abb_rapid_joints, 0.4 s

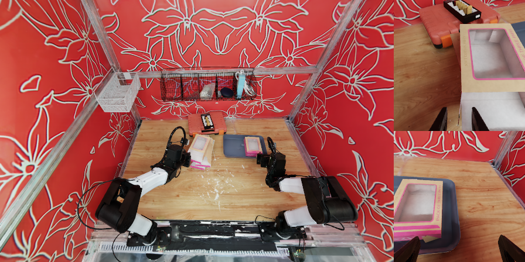R joints 3 83 19 39 18 -3, 361 -342 87, 88 -27 -39, -22 -96 16, 93. L joints -26 86 41 11 -3 -1, 375 126 114, 76 -32 -56, -39 -92 0, 27. Camera -135 55 868, 67 1 -74, -3 -100 -4
T_ROB_R: MoveAbsJ [2.6,82.7,18.6,39.0,17.9,-2.9], vmax, fine, tool0;
T_ROB_R: g_MoveTo 93.4;
T_ROB_L: MoveAbsJ [-26.5,85.6,40.6,11.3,-3.3,-1.2], vmax, fine, tool0;
T_ROB_L: g_MoveTo 27.3;

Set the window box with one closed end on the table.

T_ROB_L: MoveAbsJ [-26.2,89.1,41.6,14.1,-3.1,-1.7], vmax, fine, tool0;
